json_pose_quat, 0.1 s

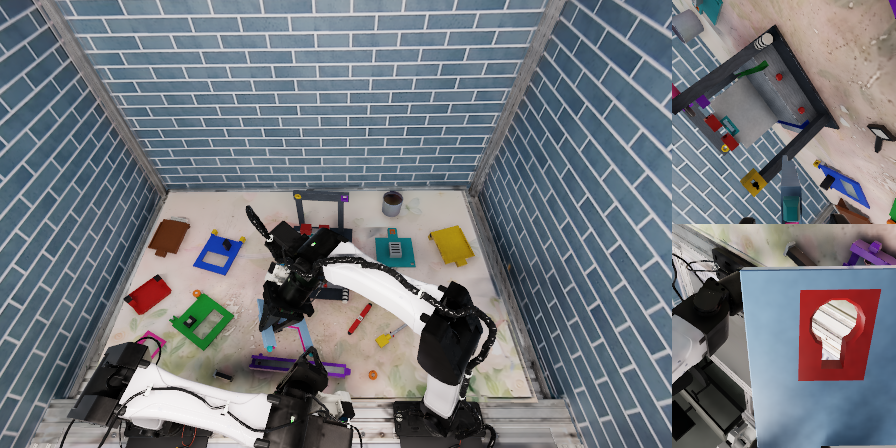R 140 64 216, -40 57 -71, 10 -75 -66, 23. L 87 -16 171, 84 -9 -54, -40 57 -72, 36. Camera -120 -86 875, 63 1 -78, 0 -100 -2
{"right": {"position": [0.140, 0.064, 0.216], "rotation": [0.335, -0.918, -0.118, 0.177], "gripper": 0.023}, "left": {"position": [0.087, -0.016, 0.171], "rotation": [0.404, -0.388, 0.788, -0.255], "gripper": 0.036}}

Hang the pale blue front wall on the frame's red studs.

{"right": {"gripper": 0.000}, "left": {"position": [0.100, -0.017, 0.163], "rotation": [0.410, -0.389, 0.784, -0.257]}}
